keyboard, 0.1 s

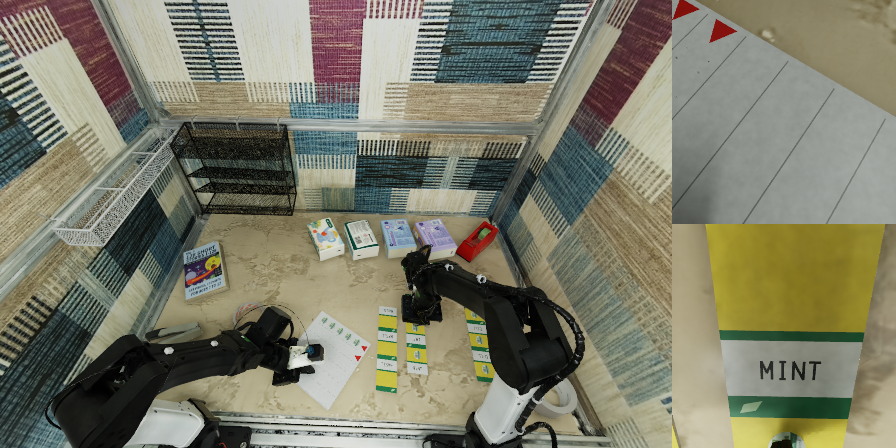R 220 811 390, 0 100 1, 99 0 -12, 0. L -75 818 263, 66 75 -2, -3 1 -100, 0. Camera 834, -1 72 69, 100 1 0

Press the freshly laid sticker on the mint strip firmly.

R> f1
